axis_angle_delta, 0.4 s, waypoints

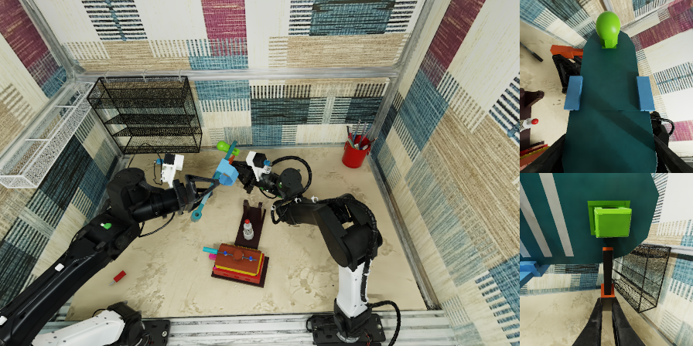R 395 15 292, 35 89 28, 90 -40 15, 11. L 264 56 352, 44 -88 -19, -30 -34 89, 78. Camera -122 -65 881, 63 0 -77, -3 -100 -2

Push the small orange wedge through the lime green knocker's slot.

right position: 0.0 0.2 0.2; rotation: -0.93 0.37 0.09 4.7; gripper: 0.0
left position: 0.0 0.0 0.1; rotation: 0.02 0.38 -0.93 0.2; gripper: 3.6
